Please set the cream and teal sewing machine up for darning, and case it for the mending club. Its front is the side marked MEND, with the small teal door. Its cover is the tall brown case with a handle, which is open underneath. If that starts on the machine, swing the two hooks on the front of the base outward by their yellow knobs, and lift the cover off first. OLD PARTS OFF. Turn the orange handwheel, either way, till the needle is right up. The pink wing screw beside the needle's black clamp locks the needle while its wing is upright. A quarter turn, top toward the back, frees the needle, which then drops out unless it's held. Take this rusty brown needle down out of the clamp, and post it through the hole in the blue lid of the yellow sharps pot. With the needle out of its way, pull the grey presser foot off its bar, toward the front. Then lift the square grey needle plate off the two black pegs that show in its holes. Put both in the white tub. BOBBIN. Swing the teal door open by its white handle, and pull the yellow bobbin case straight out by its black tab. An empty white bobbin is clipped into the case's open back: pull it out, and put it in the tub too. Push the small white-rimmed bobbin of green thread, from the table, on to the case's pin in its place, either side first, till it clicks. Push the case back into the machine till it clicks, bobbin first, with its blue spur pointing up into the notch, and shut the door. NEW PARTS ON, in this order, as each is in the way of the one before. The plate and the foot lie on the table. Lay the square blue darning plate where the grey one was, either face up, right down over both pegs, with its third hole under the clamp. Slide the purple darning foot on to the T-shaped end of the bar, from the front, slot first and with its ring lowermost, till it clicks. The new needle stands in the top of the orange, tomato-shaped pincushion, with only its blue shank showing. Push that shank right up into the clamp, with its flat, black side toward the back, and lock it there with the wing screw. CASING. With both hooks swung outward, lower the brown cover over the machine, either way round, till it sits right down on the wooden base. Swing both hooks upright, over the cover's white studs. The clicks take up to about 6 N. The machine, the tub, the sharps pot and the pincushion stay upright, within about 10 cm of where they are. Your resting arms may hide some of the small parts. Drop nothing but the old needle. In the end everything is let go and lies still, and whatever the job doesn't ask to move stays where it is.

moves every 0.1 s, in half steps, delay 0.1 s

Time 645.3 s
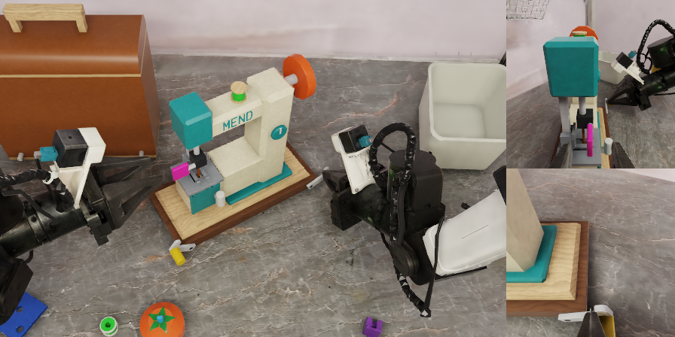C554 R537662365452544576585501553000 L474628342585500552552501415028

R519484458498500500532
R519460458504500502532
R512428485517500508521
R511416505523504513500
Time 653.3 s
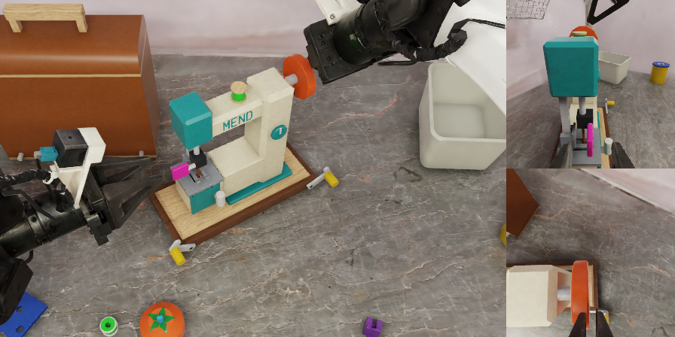C554 R526609374469579554587500550006 L474628342585500552552501415028

R490536499493496495500
R494530497495498495500
R498522498496498496500
R493512507508498503500
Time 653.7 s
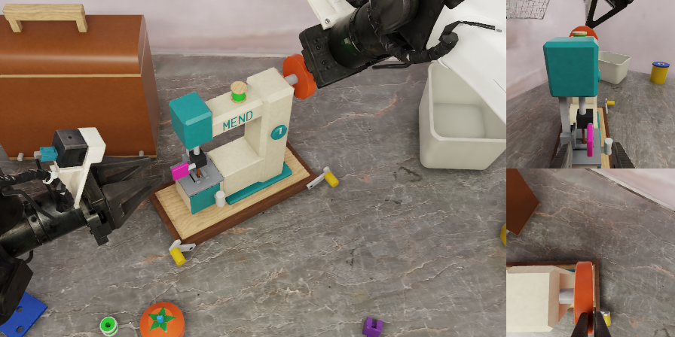C554 R525611374469579552586500551006 L474628342585500552552501415028

R488500517521498511500
R488500517528498515500
R488500517530498518500
R490500515530496518500
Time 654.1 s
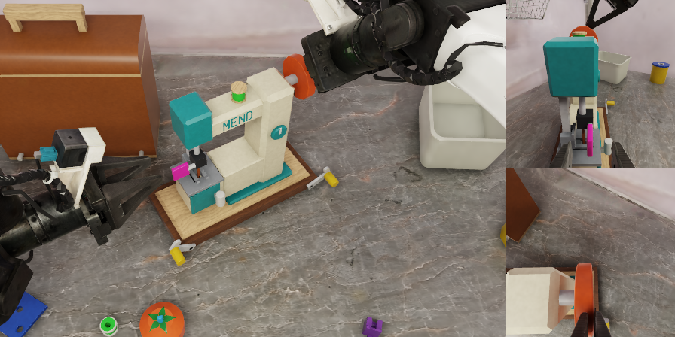C554 R525611374465571562586498551006 L474628342585500552552501415028

R490500513530496518500
R493504509528496519500
R495506505526496519500
R498508500524496519500
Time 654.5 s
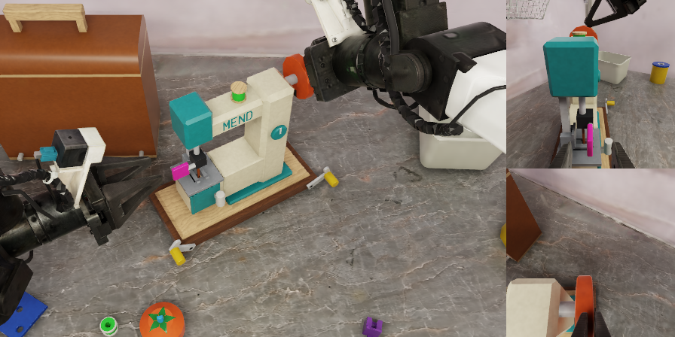C554 R524610375459556572586496551006 L474628342585500552552501415028

R498510496522496519500
R501514494520498518500
R503514492518498518500
R503516492518498518500
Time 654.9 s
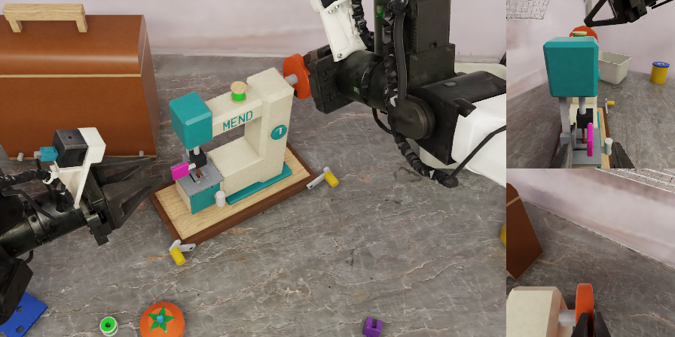C554 R524609375456543579586495551006 L474628342585500552552501415028

R503516490516496518500
R503518490516496516500
R503520488516496516500
R503522488514496516500
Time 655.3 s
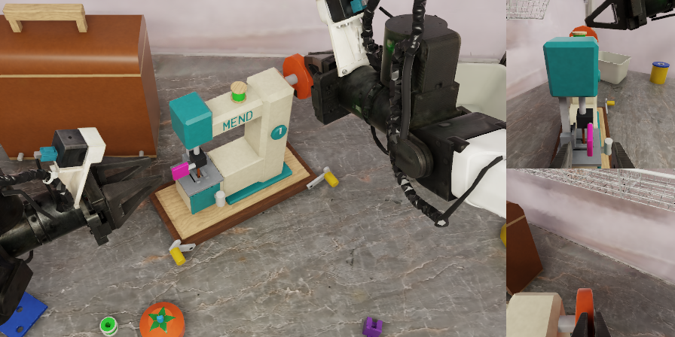C554 R524609374452525584586495550006 L474628342585500552552501415028

R504522486514496516500
R504524486512496516500
R503524488512496516500
R503524492513496514500
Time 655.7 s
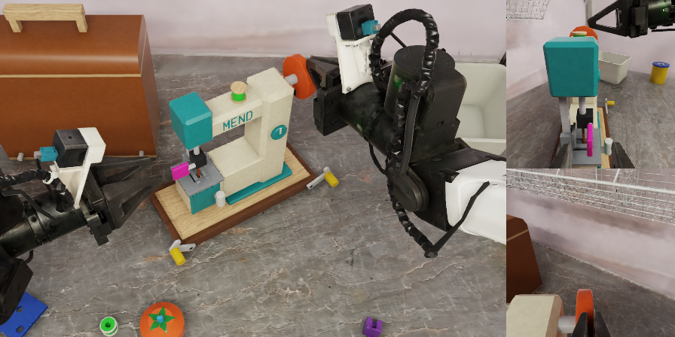C554 R525610373451512586587496550006 L474628342585500552552501415028

R501522494514494514500
R501524494514494514500
R499526494514494514500
R501528494513494514500
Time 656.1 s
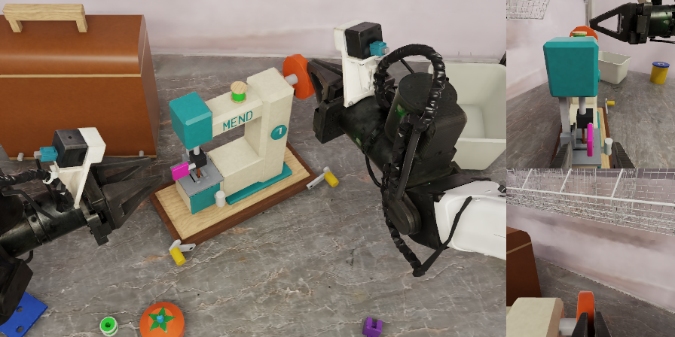C554 R525610372450499587587496550006 L474628342585500552552501415028

R501532494511494513500
R501536494507496511500
R499540494505494509500
R500552498497496506500
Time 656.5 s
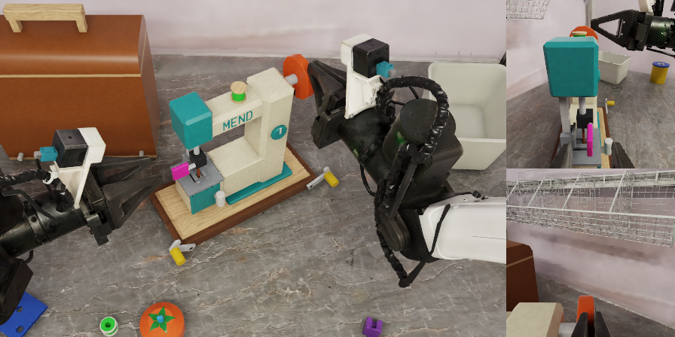C554 R525610372450486586587496550006 L474628342585500552552501415028

R500564502490496503500
R500564502484496498500
R500564502480496496500
R500564502478496495526
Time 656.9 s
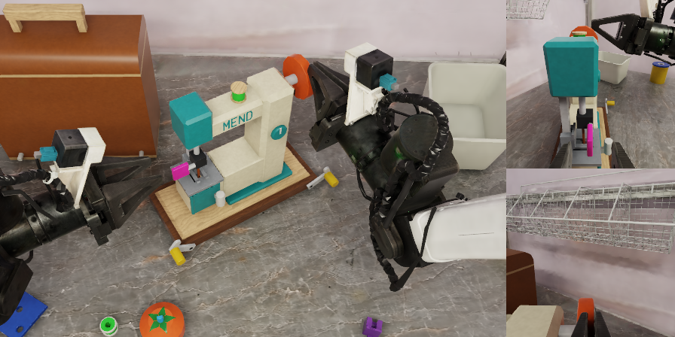C554 R525610372451480585587496550011 L474628342585500552552501415028

R500564504476496495526
R498564504479496493514
R500542502484496496500
R502510500
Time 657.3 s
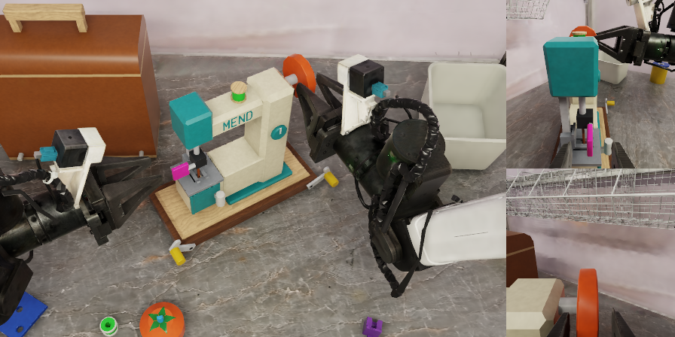C554 R525619372449491585586499551031 L474628342585500552552501415028

R502490500
R507498491496500500500
R514508482489502495500
R517508478481502490500
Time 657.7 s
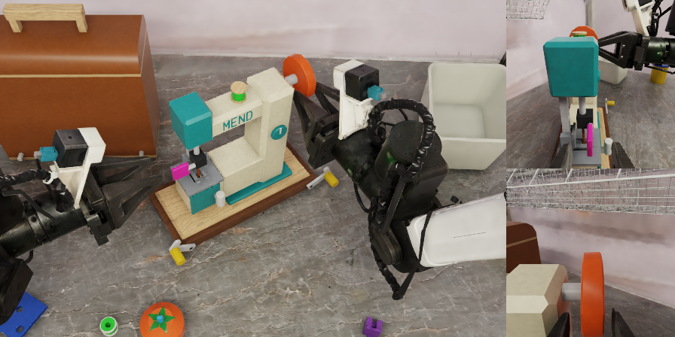C554 R525623371447496585585500553031 L474628342585500552552501415028

R519494478481502490500
R514482486483502488500
R511488489482502486500
R507496495478500483500
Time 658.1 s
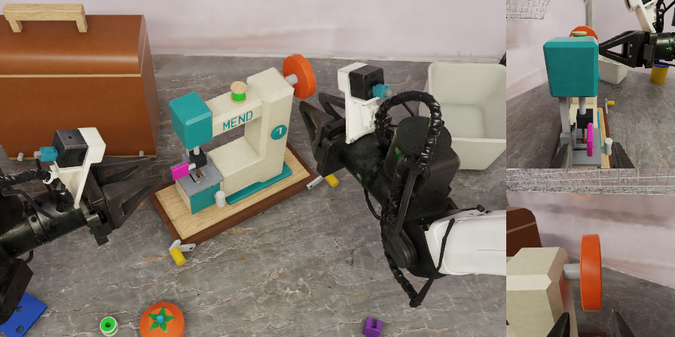C554 R527624367448510585585503552031 L474628342585500552552501415028

R504488498478500483500
R501456506489500487500
R499430510499500490500
R499438508505500493500
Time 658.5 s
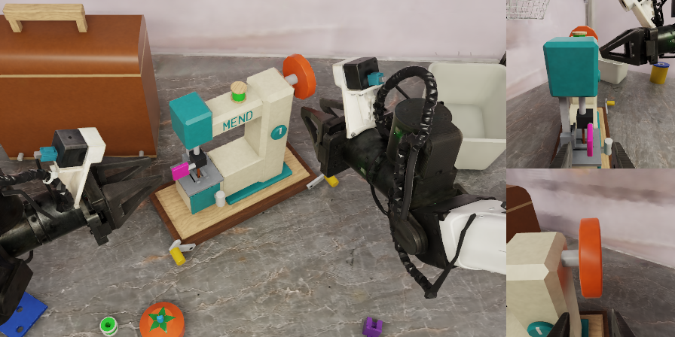C554 R527622368449521583585503552031 L474628342585500552552501415028

R502452504507500495500
R502468502506500497500
R502468502508500497500
R502460504512500499500
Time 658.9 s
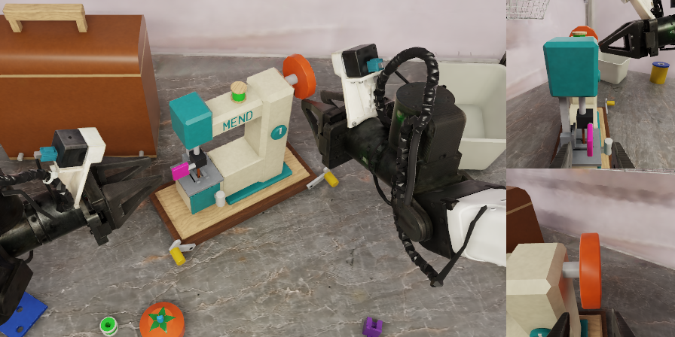C554 R527622368449524583585503552031 L474628342585500552552501415028

R502458504512500499500
R500458504512500501500
R500462504512500501500
R502478502508502501500
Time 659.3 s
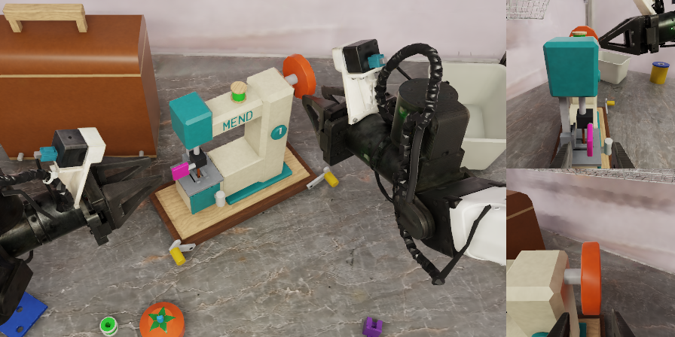C554 R527617368449520583585500552031 L474628342585500552552501415028

R502494502
hold
hold
R502514498487500494500
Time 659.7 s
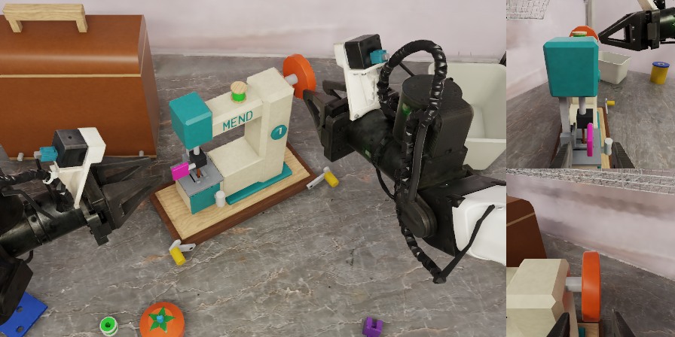C554 R527616368449519584585500552031 L474628342585500552552501415028

R503530494471500487500
R503528494464500482500
R503522490462502479500
R503524488462502479500
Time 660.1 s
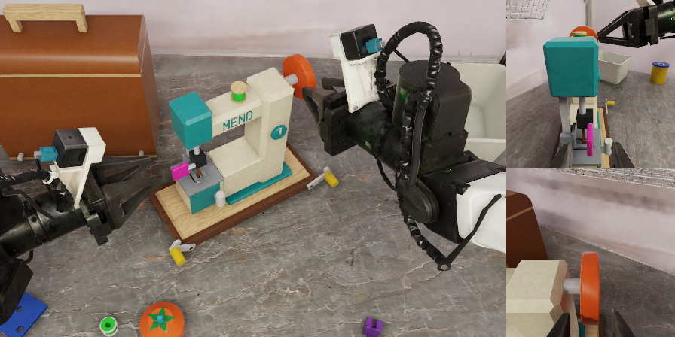C554 R526615369450529582585500553031 L474628342585500552552501415028

R506530487460502479500
R506534485458500479500
R502534482458500477500
R502538484456500477500
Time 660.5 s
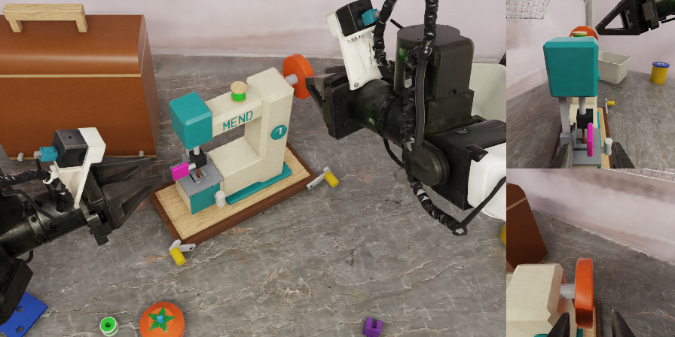C554 R527611370453541578586500552031 L474628342585500552552501415028

R500548484455500475500
R498558484451500474500
R496566481449498474500
R496566481449498474500
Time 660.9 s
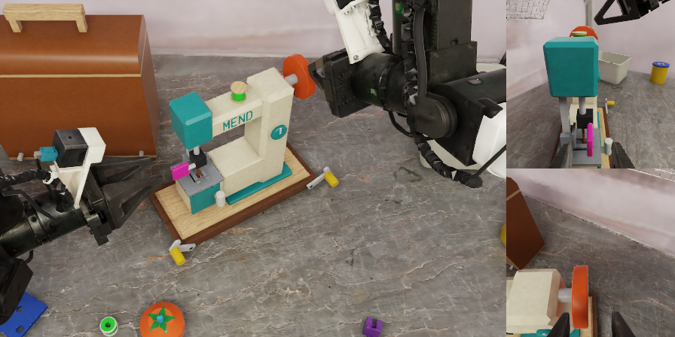C554 R527609371458554573586499551031 L474628342585500552552501415028

R496562481449498474500
R494560481451498474500
R494558481451498474500
R496558479455498475500
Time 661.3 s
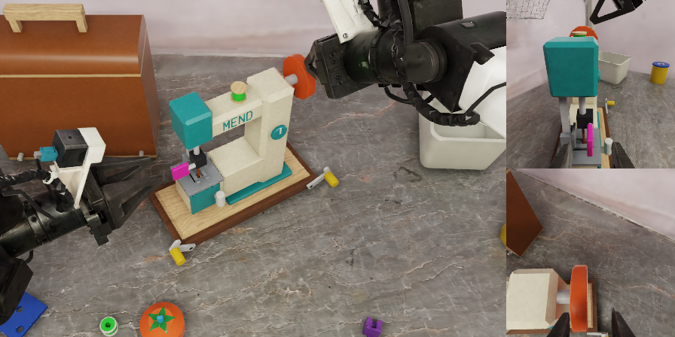C554 R526608374464568563586499551031 L474628342585500552552501415028

R496558481458498477500
R494552485464498482500
R489544493472498485500
R491544489475498487491
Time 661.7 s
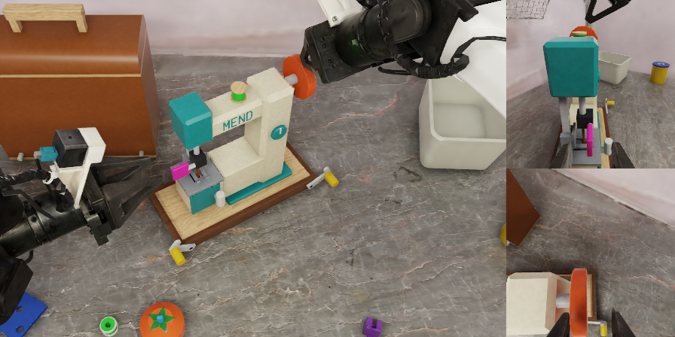C554 R525608375467574558586499551031 L474628342585500552552501415028

R494548483479498489491
R499550478479498489482
R498548482481498492485
R496546483483498492491
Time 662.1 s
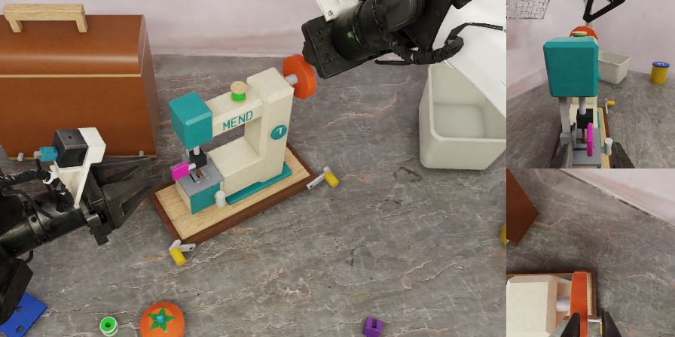C554 R525608375468577556586499551008 L474628342585500552552501415028

R496544485483498492500
R495540487487498494500
R497526490491498495500
R497526490490498497500
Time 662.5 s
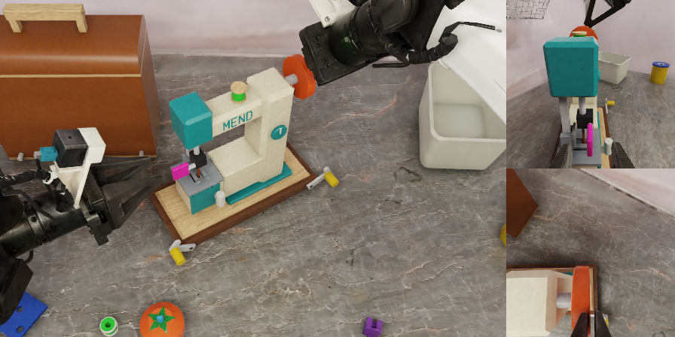C554 R525610375469578554586499551006 L474628342585500552552501415028

R492516499504498502500
R487506509517498510500
R489504509524498515500
R489504509528498517500
R489504507528496519500
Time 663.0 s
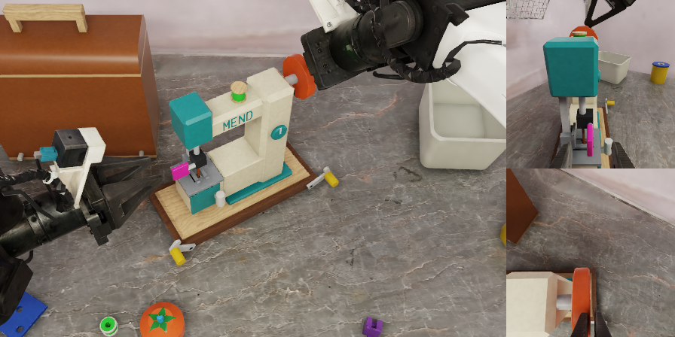C554 R525610374466572561586497551006 L474628342585500552552501415028

R491504505528496519500
R492506503528496521500
R492506503526496521500
R492508501525496523500
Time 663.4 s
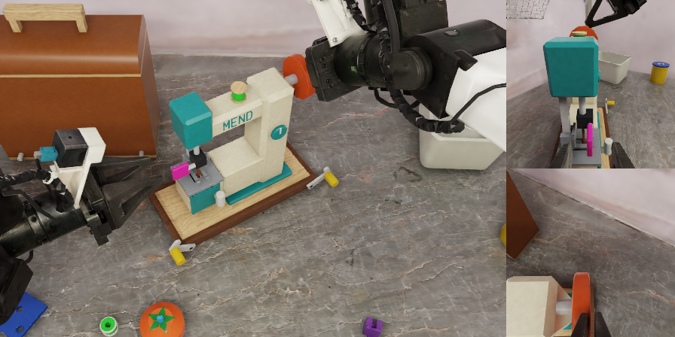C554 R525610374461558572586495551006 L474628342585500552552501415028

R494508499523496523500
R496510496523496523500
R497512494522494523500
R497514492522494521500
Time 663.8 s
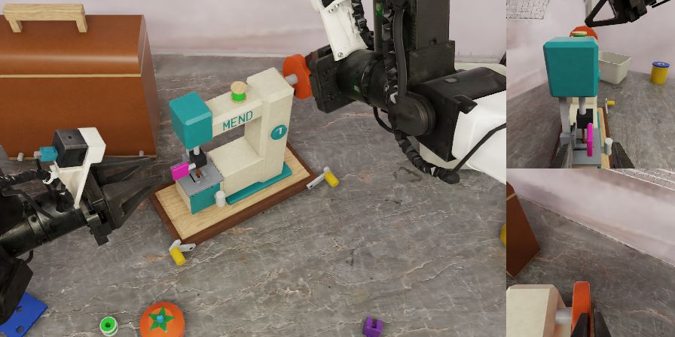C554 R525610375456543579586495550006 L474628342585500552552501415028

R499514492520494520500
R499516490520496520500
R499518488518494520500
R501520488518494518500
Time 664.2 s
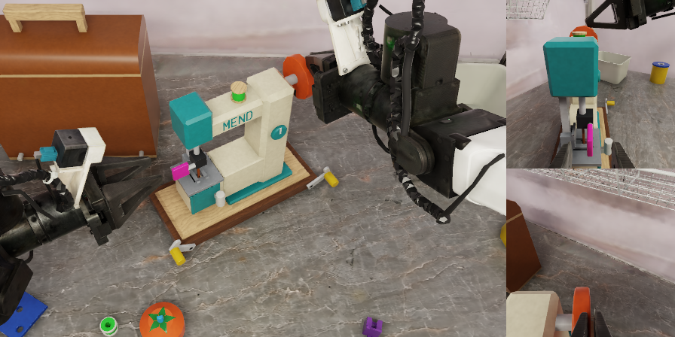C554 R525609374454529584587495550006 L474628342585500552552501415028

R502522486516494518500
R502522486516494518500
R502522486516494516500
R501522490516496516500
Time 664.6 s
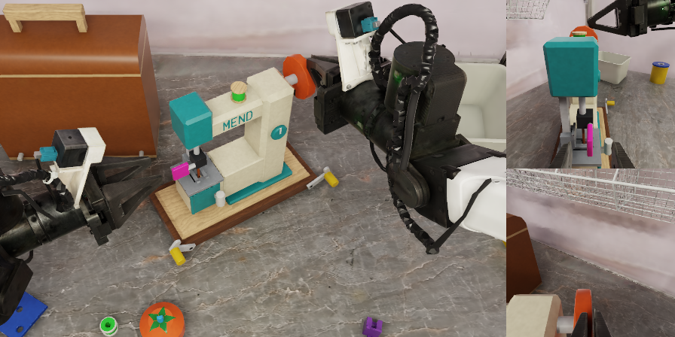C554 R525610373451515586587495550006 L474628342585500552552501415028

R503522490516496516500
R503524490516494516500
R503526490516494516500
R503530490514494516500
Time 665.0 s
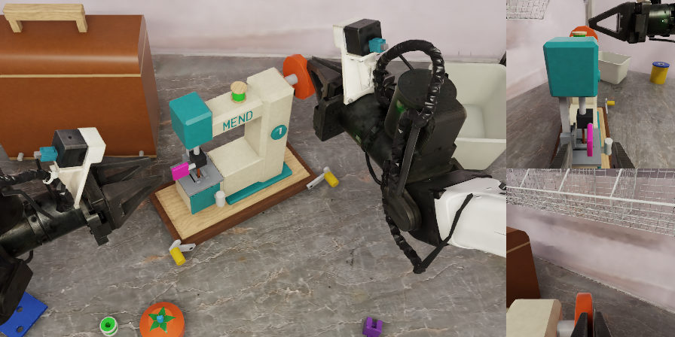C554 R525610373450498587587495550006 L474628342585500552552501415028

R503532490513496514500
R503538490509496511500
R503542490505496511500
R503554492497496508500
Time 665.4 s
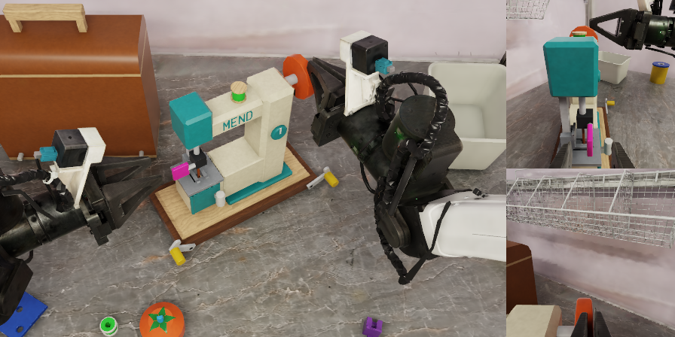C554 R525609373450486586587495549006 L474628342585500552552501415028

R500568496489496505500
R500568496486496500500
R500566496482496498500
R500568498478496495525
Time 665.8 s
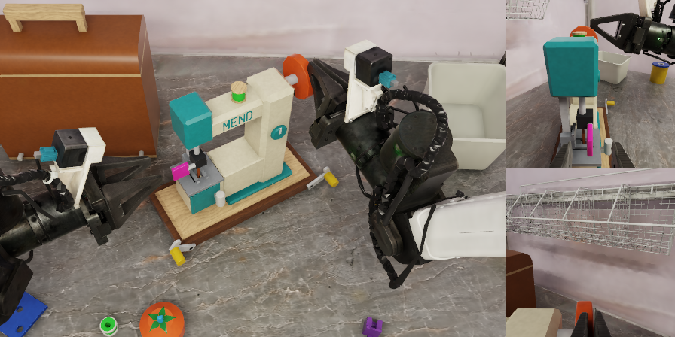C554 R525609372451479585587496549006 L474628342585500552552501415028

R500568498476496495525
R498568498477496493514
R503540494484496498500
R505496495
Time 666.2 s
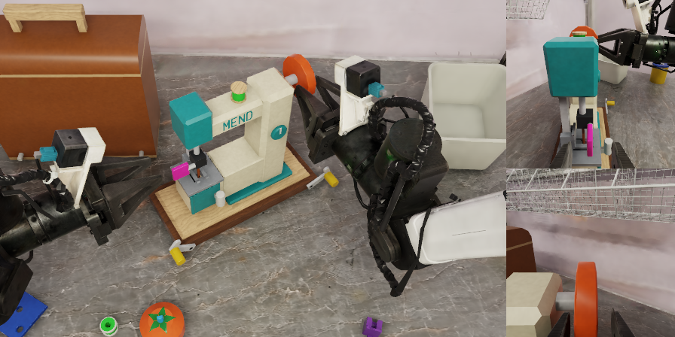C554 R525622372449494586586499551030 L474628342585500552552501415028

R504472496507500505500
R509480489502500500500
R514492480494500497500
R517494476487500492500
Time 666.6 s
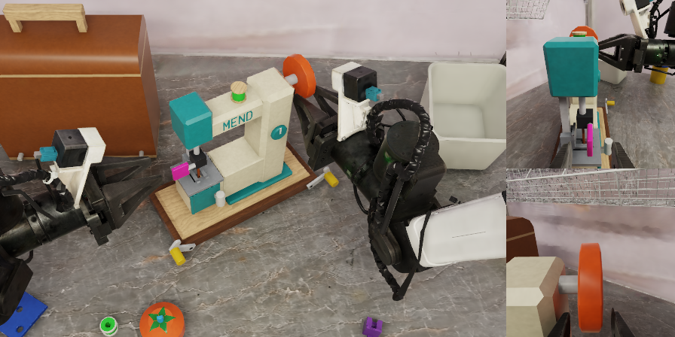C554 R525623371448497585585500552030 L474628342585500552552501415028

R519492478483502490500
R516490488481502488500
R513498491478502485500
R511504495476502483500
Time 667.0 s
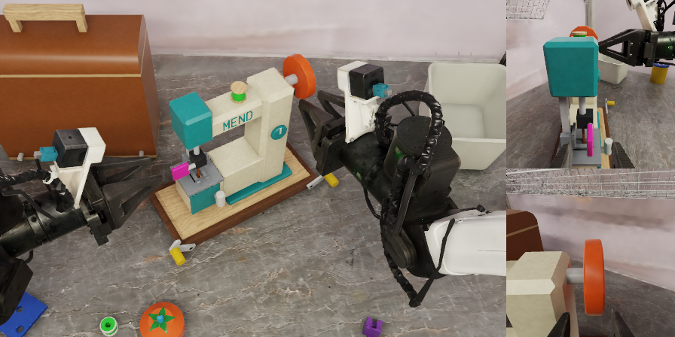C554 R526622367448506585585502552030 L474628342585500552552501415028

R508496501476502481500
R505482505480502482500
R505474505482502482500
R506476503482502482500
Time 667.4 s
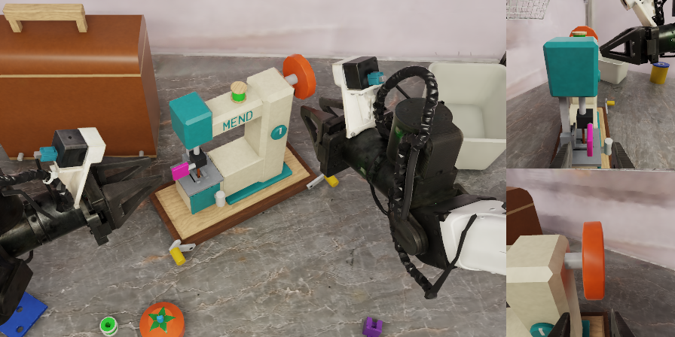C554 R526623367448522583585503552031 L474628342585500552552501415028

R508480503480502482500
R508480503478502481500
R508478503478502481500
R508476501478502481500
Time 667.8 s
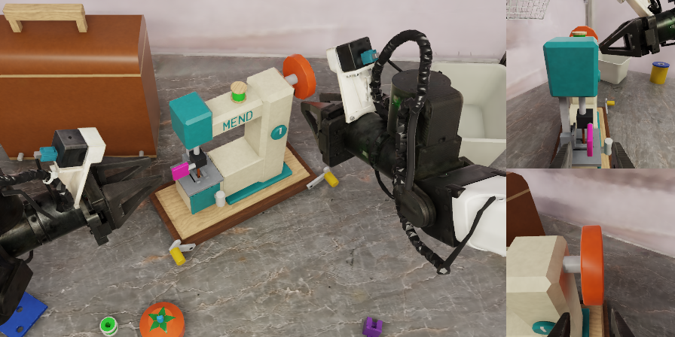C554 R526622368450536579585504552031 L474628342585500552552501415028

R508476499478502479500
R508478497478502479500
R506480497478502479500
R505486495477500477500
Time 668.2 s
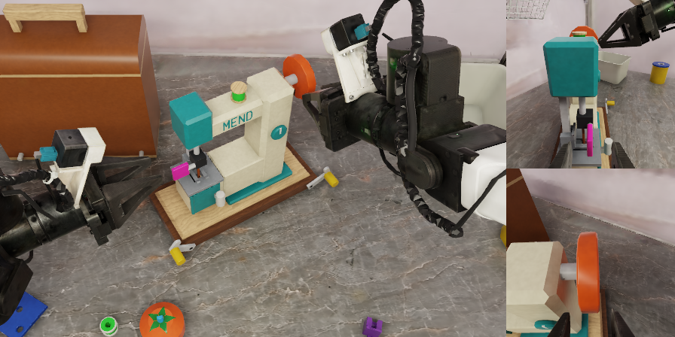C554 R527618368454548575586503551031 L474628342585500552552501415028

R503492494473500477500
R500502496471500474500
R500510496467500474500
R495500507475498477500
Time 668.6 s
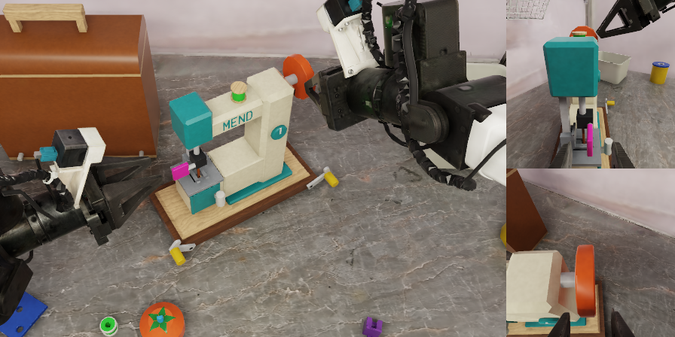C554 R527615369458560568586502551031 L474628342585500552552501415028

R490486519482498482500
R492488513489498487500
R496496504493498489500
R501506494495498489500
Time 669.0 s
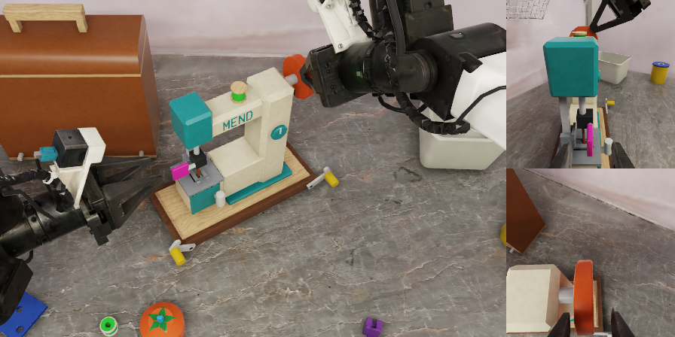C554 R526613372461566564586502551031 L474628342585500552552501415028

R498502498499498492500
R498496502501498494500
R496494504503498494500
R498494504
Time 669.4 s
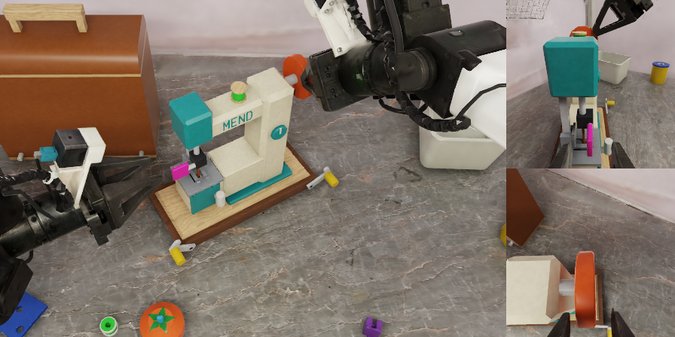C554 R526614371462568562586501551031 L474628342585500552552501415028

R498496504
hold
hold
hold
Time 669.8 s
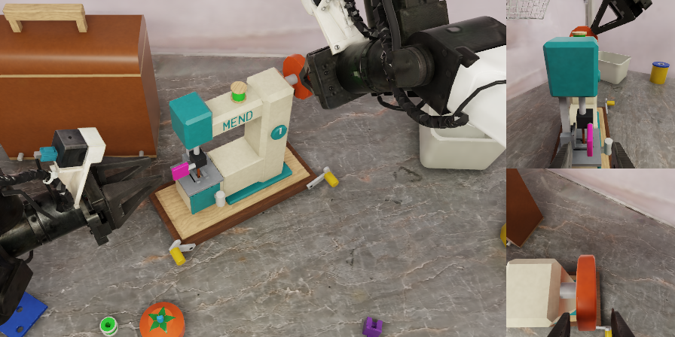C554 R526613371463568563586499552031 L474628342585500552552501415028

hold
R503510492485500492500
R506522485472500485500
R503520488468500482500
R503522488470500484500
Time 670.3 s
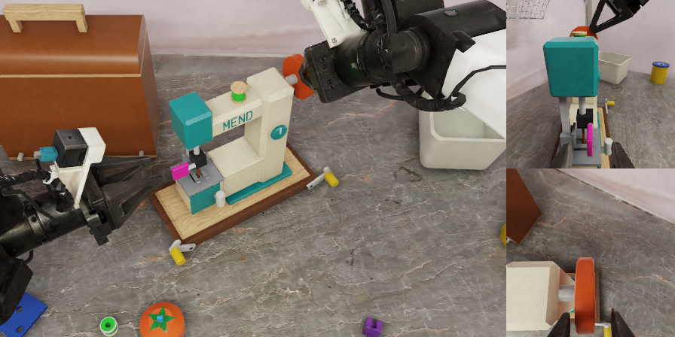C554 R525613373466574558586499552031 L474628342585500552552501415028

R501516494477500487500
R498506502485500492500
R498504500489500495491
R500506496493500495491
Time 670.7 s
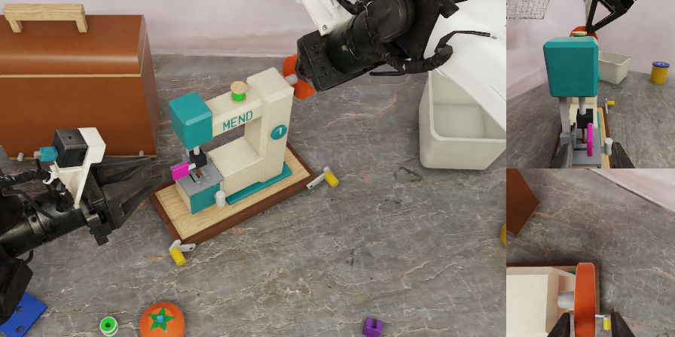C554 R524612375469579553586499552025 L474628342585500552552501415028

R505512491492500497482
R503512490494500497485
R507512493494502497491
R509512495494502497494
